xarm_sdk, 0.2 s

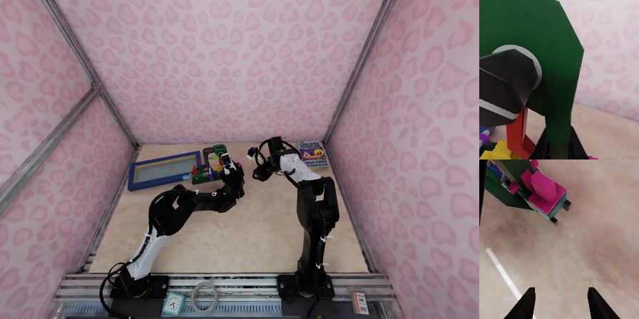R 448 -153 109, 30 45 -84, 78 -62 -6, 53. L 488 -14 155, 97 23 -2, 23 -95 19, 17. Camera -114 -80 884, 64 1 -77, 0 -100 -2
right.set_servo_cartesian([447.7, -153.1, 108.9, -176.1, -32.6, 49.6])
right.set_gripper_position(471)
left.set_servo_cartesian([488.3, -14.5, 154.7, 96.4, -78.8, 97.2])
left.set_gripper_position(150)

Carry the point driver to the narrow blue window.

right.set_servo_cartesian([447.5, -153.1, 108.8, -176.0, -32.5, 49.6])
right.set_gripper_position(476)
left.set_servo_cartesian([488.0, -13.3, 167.3, 90.8, -76.5, 102.7])
left.set_gripper_position(0)
